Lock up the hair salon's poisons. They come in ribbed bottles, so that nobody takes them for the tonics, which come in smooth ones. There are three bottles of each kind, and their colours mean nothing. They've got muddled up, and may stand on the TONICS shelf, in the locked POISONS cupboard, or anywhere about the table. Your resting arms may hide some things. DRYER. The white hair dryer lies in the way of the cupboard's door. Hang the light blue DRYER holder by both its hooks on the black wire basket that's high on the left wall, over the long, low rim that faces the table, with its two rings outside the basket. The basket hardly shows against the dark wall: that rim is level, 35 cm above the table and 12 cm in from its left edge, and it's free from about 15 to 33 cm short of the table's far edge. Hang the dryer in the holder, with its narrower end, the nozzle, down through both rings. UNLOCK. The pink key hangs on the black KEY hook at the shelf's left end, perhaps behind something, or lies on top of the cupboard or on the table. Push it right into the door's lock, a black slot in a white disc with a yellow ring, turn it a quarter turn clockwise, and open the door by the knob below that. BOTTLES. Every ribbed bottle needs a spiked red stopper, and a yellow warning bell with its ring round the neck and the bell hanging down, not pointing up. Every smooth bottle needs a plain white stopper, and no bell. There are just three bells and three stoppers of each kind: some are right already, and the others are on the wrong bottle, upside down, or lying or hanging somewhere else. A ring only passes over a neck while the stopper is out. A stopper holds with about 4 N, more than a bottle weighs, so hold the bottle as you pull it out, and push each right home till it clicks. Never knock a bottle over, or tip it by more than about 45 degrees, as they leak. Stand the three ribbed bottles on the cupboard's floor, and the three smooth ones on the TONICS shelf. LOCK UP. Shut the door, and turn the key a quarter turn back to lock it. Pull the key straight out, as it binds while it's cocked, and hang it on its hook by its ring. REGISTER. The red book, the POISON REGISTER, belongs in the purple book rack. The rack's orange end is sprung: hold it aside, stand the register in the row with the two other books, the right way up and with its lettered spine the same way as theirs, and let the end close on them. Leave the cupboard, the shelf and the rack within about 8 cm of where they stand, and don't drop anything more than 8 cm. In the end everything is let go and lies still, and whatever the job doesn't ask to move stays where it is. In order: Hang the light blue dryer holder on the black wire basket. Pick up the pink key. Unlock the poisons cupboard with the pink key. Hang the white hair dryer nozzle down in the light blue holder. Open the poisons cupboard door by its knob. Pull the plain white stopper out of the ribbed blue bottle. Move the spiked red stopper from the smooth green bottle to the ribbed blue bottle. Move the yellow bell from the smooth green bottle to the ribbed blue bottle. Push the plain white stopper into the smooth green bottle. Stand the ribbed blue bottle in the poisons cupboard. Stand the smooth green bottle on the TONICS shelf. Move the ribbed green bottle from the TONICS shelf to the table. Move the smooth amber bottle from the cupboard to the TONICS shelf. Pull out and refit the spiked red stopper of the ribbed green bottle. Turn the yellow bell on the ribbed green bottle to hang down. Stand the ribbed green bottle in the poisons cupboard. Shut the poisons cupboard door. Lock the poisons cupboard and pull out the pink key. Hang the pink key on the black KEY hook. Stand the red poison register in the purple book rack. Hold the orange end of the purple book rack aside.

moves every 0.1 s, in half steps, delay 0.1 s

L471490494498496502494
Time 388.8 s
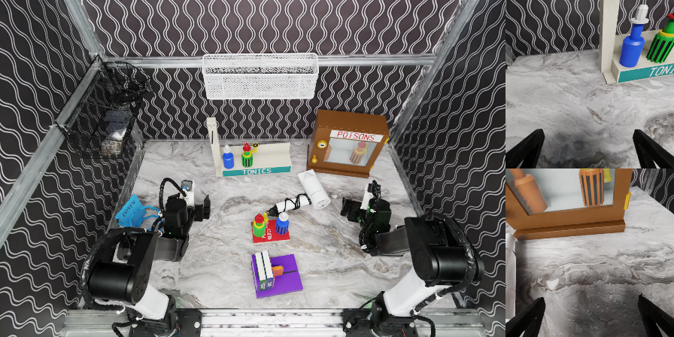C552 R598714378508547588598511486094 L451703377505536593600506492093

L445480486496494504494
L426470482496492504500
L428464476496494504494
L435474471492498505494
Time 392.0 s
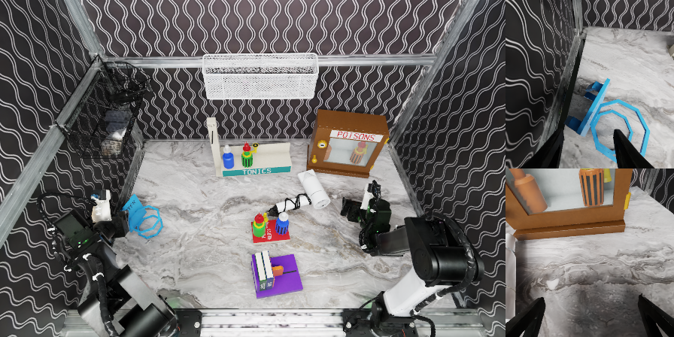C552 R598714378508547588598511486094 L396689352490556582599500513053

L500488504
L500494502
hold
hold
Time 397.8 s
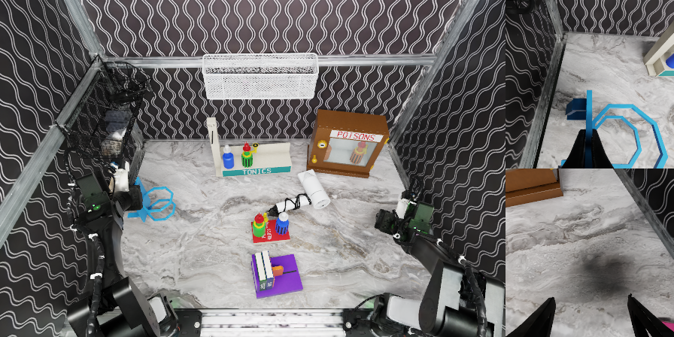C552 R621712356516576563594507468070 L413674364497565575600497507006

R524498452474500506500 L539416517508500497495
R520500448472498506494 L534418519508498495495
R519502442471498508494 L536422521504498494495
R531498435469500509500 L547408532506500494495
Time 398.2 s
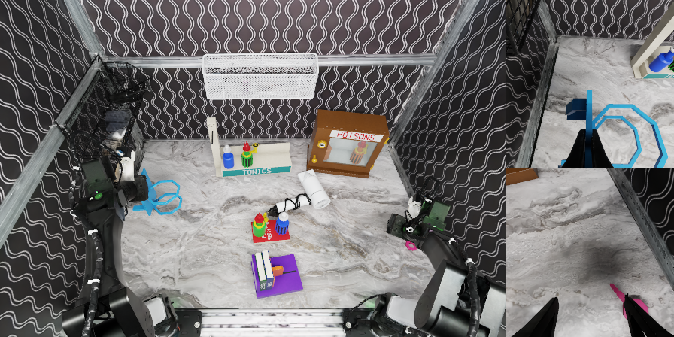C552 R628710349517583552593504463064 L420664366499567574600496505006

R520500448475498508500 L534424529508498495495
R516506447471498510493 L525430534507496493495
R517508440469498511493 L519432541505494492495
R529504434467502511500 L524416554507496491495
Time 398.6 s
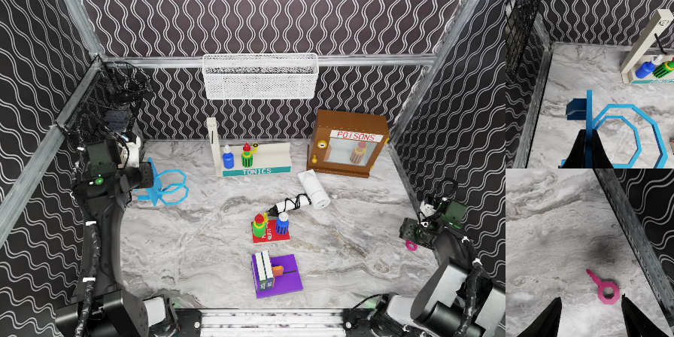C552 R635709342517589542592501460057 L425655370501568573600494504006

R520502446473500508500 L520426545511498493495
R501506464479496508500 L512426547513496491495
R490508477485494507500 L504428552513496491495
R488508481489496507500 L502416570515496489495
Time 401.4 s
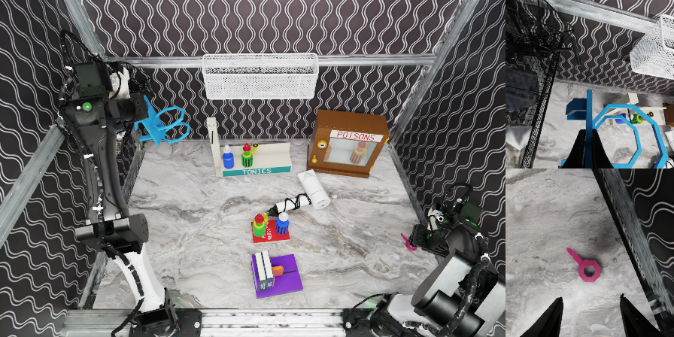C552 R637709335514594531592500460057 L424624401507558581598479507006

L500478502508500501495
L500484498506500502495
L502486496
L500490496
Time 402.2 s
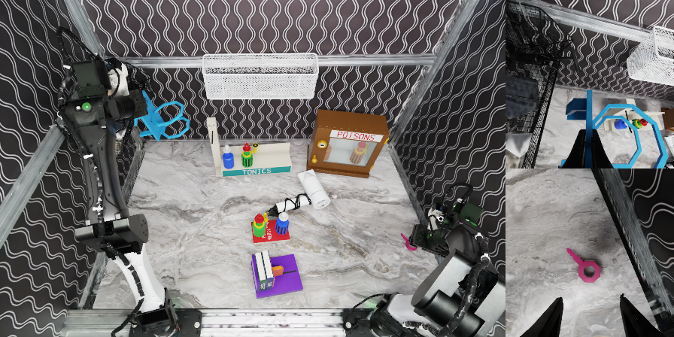C552 R637709335514594531592499460057 L424621402506554584598480506006

L500504498
L500506500
L500506500
L500506500
L500506500
L500506500
L500506500
L500506500
L500506500
L500506500
L498504500
L480510500498500496495
L460512499499500492495
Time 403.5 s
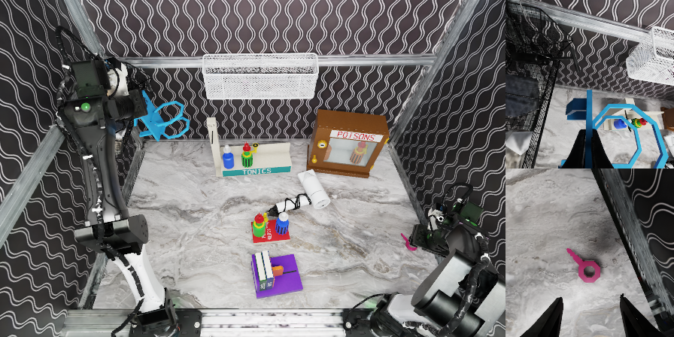C552 R637709335514594531592499460057 L424621401507555583598479506006

L444516498499500490495
L442520501499502488495
L456524505502506494495
L469534511500508498495
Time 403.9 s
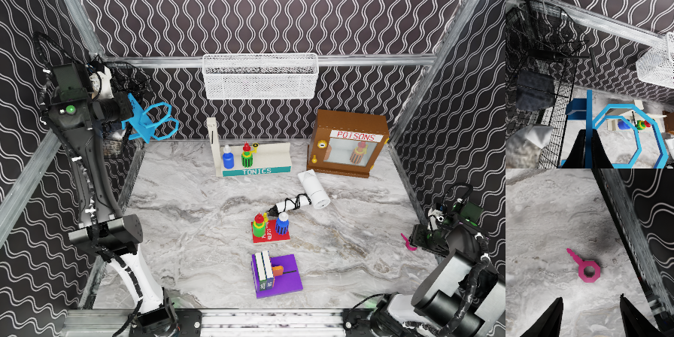C552 R637709335514594531592499460057 L413624399506556583596474510006

L487542513501510510495
L499522510508508519495
L506496506514508523495
L506482506514504525495
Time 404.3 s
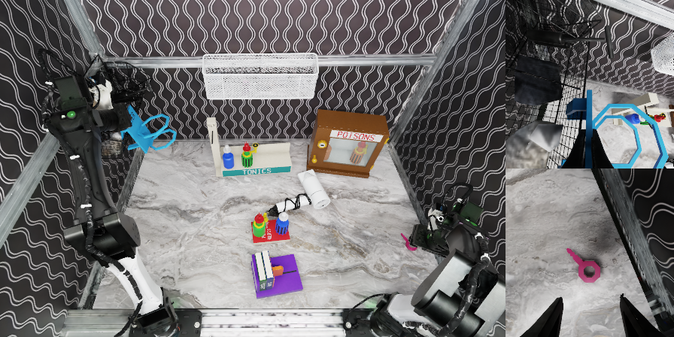C552 R637709335514594531592499460057 L411633399506559580597477510006

L507488511512504525495
L509496513510504525495
L505496510508504521495
L505498508506502524495
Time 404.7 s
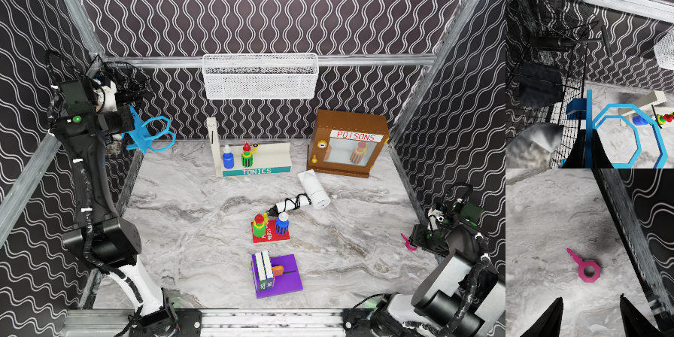C552 R637709335514594531592499460057 L412633400502558582599486508006

L507502507506502524495
L508506505504502526495
L506504506503502518495
L502504506501502512495
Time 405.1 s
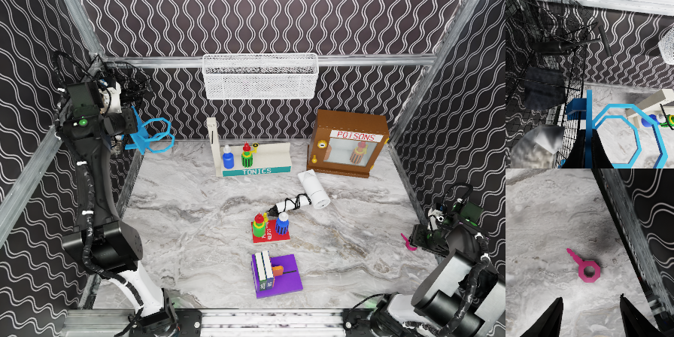C552 R637709335514594531592499460057 L413634400497556583600495508006

L500502506501502508495
L500502506501502508495
L500502506500502506495
L500502506500502506495
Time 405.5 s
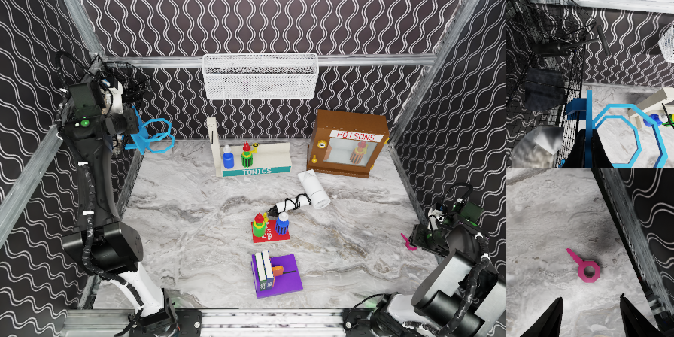C552 R637709335514594531592499460057 L413634400497556583600496507006

L500502506
L500502506
L498502504
L498502504
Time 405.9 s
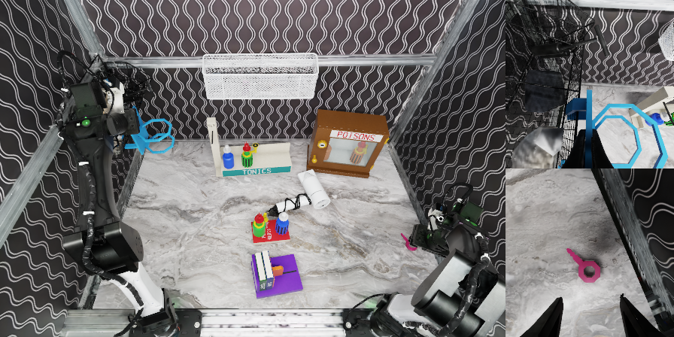C552 R637709335514594531592499460057 L413634400496556583600498506006

L498502504
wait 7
R500524506 L498504502
R503546512 L498508502
R501564516 L498506500500498500521
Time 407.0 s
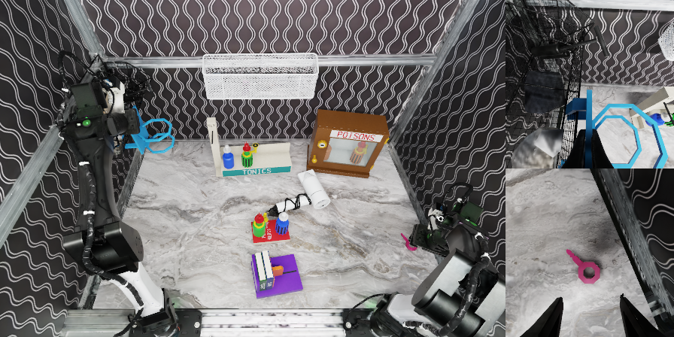C552 R638711336515594532591499459057 L413634401496555583600498506006

R497574514500502500500 L498506498498498500521
R499558514 L500506494498498498516
R505540514 L503506492
R507530513 L506494479496502496500
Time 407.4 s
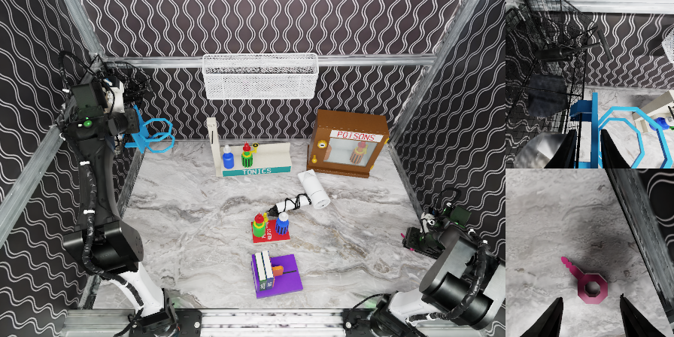C552 R638721338513594531591500459057 L412634402494554584600500507026

R505530510 L507480467494502496500
R498526502 L508462453494502496500
R496520496 L512448445
R494512496 L510460451
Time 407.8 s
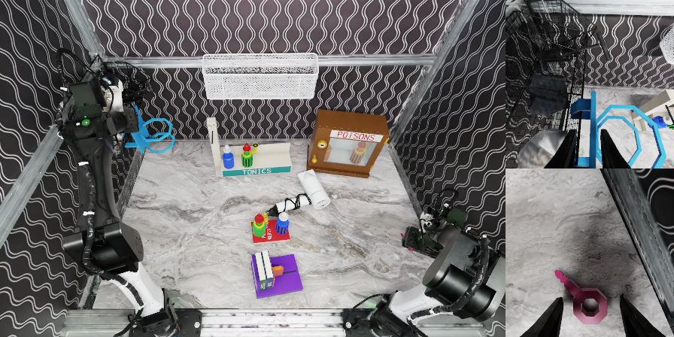C552 R639723340515593532591500458057 L412629400494553584600500507026

R494512494 L510474451494502496500
R491512493 L510482451492502495500
R491512491 L512476451494504496500
R491512491 L510468451
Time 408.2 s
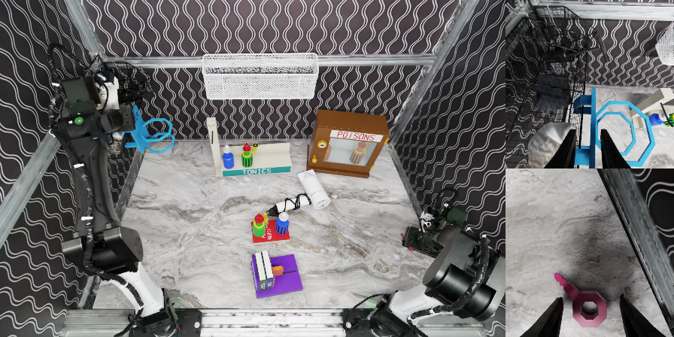C552 R639723340515593533591499458057 L412627396494555583600500508026

R494508494 L512472455
R496504498 L513476457496504496500
L513476459496504496500
L513476459498504496500
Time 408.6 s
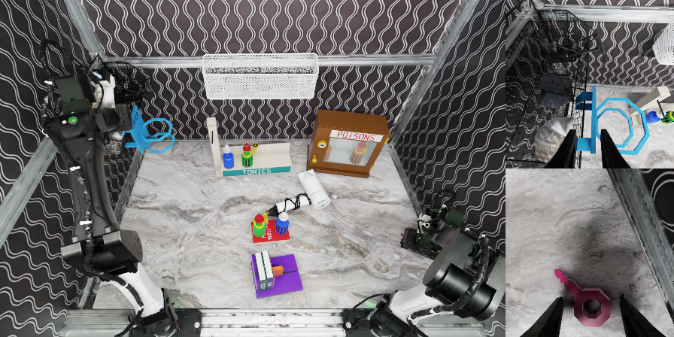C552 R638724340515594532591499459057 L412623393493554584600500508026

L511482463496504496500
L511490467496504494500
L512490471496504496500
L510496475496504496500
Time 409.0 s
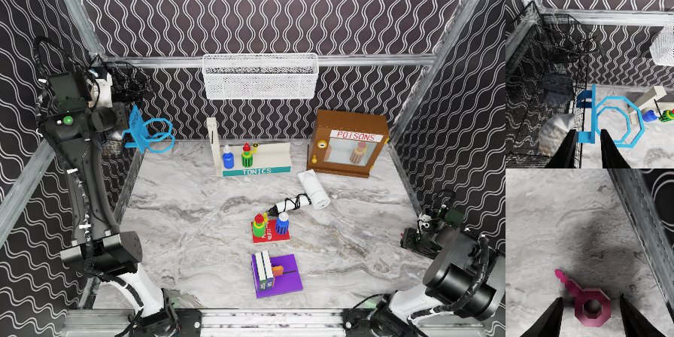C552 R638724340515594532591499459057 L412621392494554584600500507026

L510496475496504496500
L510494477
L510492477
L508492479
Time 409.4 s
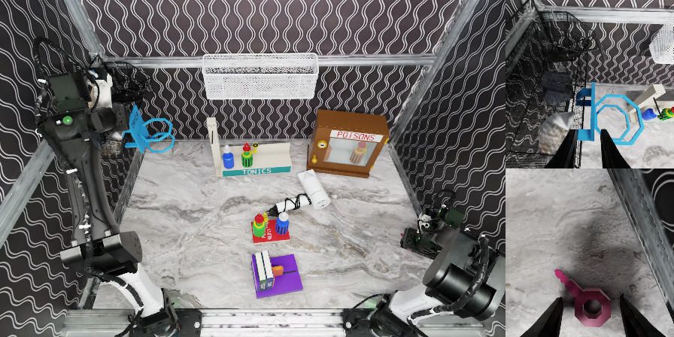C552 R638724340515594532591499459057 L413622390495556583600500507026

L507494485
L505498492
L504500498
hold
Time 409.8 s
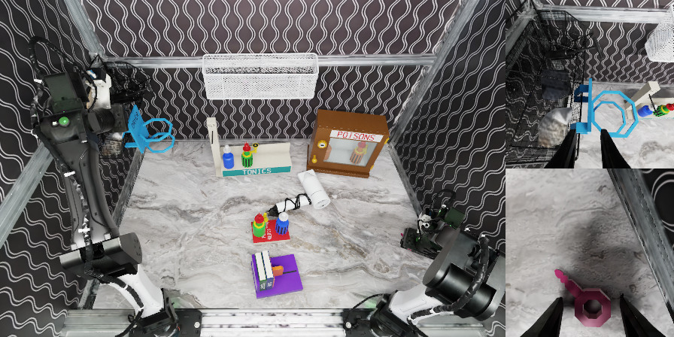C552 R638724340515594532591499459057 L414621388496556583600499506026

hold
hold
R500500498500500500466
R500500498500500500466
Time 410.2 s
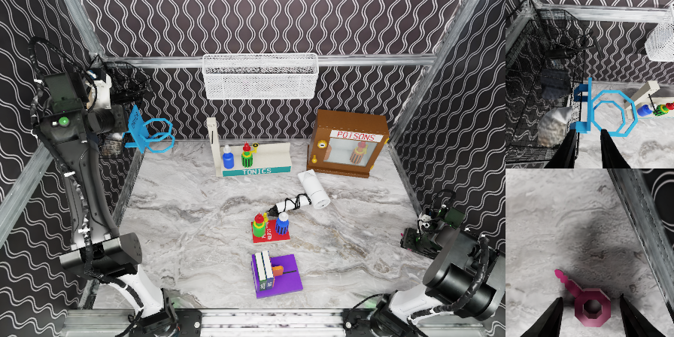C552 R638724340515594532591500459041 L414621388496556583600499506026

R500500498500500500482
R500500498498500500490
R500500498498500502490
R500500498498500502490
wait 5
R498474500 L502502500508512505500
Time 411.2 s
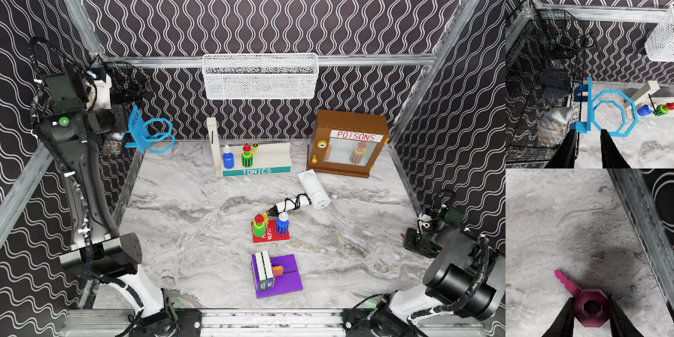C552 R638724340515594532591500459033 L414621388496556583600499506026

R492450501 L508502499517526509500
R471436510496504506490 L516504497523534512500
R452428524495508510490 L520490498529538514500
R444438527493510513490 L524482502529536514500
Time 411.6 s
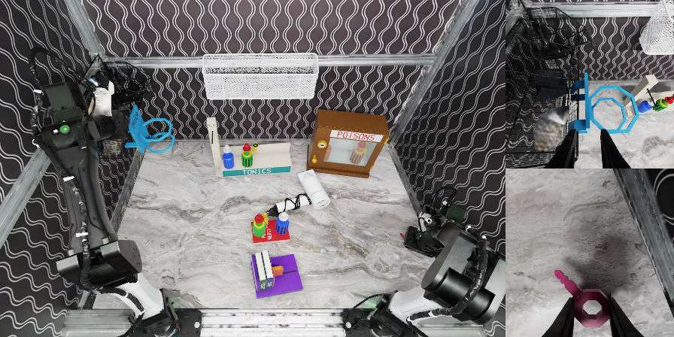C552 R633717342510596527591502459033 L415625387505551586600502492026

R433452519487514519490 L528482504529536514500
R427460512484520523490 L530490502527536514500
R421462514482520526490 L532498497525536514500
R417466515480520528490 L536500495527536514500
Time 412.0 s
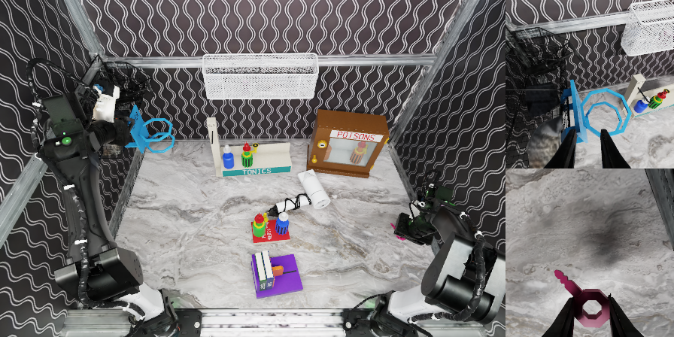C552 R623711345502598521589507455033 L418625387515543589597508479026

R415468511478522530490 L540500495527536514500
R410468509478522530490 L542502493527536512500
R406466509480522532490 L546504492527534512500
R404466510480520532490 L549508490527534512500
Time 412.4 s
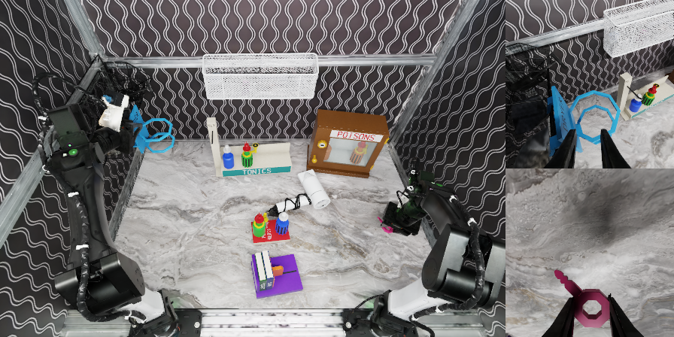C552 R611707348491599510584513448033 L423628387528535590593515465026

R402464510480520532490 L551512488525534512500
R428474504486516525490 L542502493521526510500
R428472504486516525490 L545506490521528510500
R422470502484516527490 L555514490521530510500
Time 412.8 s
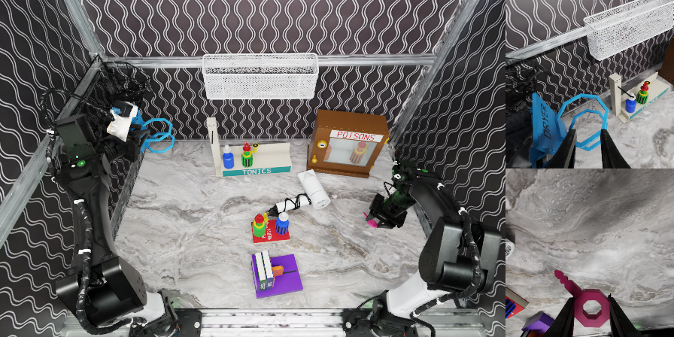C552 R599703350480598503579518441033 L428631386536528589587523457026

R407464511482516530490 L567526485521534510500
R424470508488512525490 L555518488517526509500
R424470504486514525490 L555516488519526509500
R420468502484514527490 L561520485521528510500
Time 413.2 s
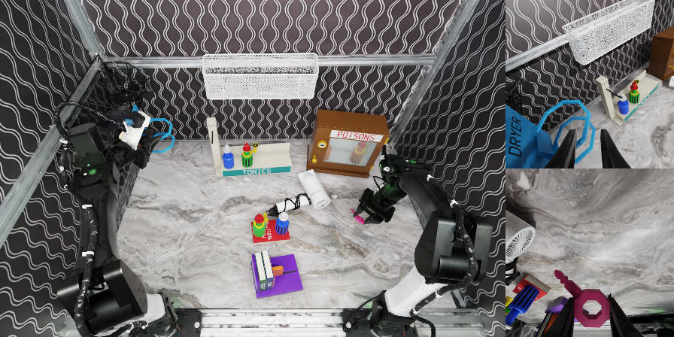C552 R588700352469595497574522436033 L435635384546524586580530449026

R406464507482514530490 L571530482521532510500
R422470504486512525490 L557524485517526509500
R422468502484514527490 L557524485519526509500
R418466503482514528490 L563526483521526508500
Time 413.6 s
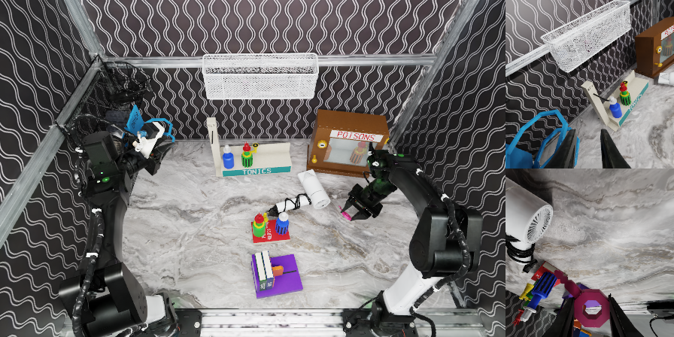C552 R577697353459591492569524431033 L444640383555519581572538442026

R404462508480512532490 L576536478521530508500
R422468504484510527490 L561526483517524507500
R422466502484512527490 L557524483519524509500
R418462501482512530490 L561528483521526508500
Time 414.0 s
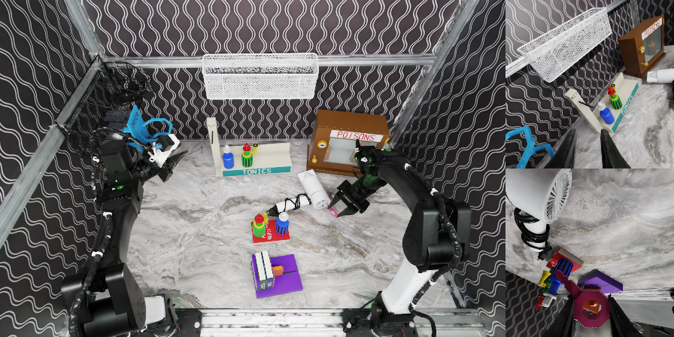C552 R565693355449585487563526427033 L453646381564516575563545437026

R404456506480512532490 L574542478521530508500
R422464504484510527490 L559534481517524507500
R422464504482510528490 L557532483517524509505
R418460505480512530490 L557536485519524509505
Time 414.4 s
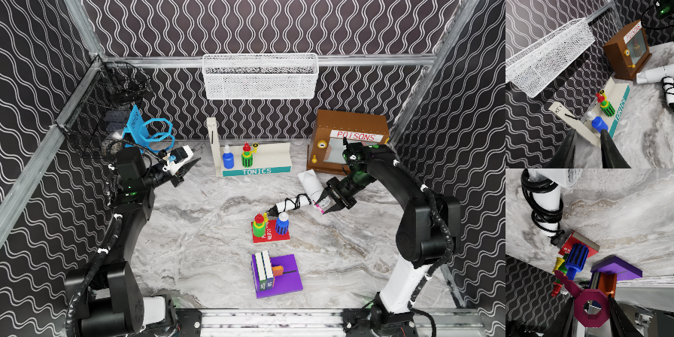C552 R552689356439577482557527422033 L464650378573511567552555434029

R404454508479512534490 L571552482517528509500
R424462504482508528490 L553550488511522507500
R422460508482510530490 L551548490511522507500
R419456512482510531490 L553546488515524509500
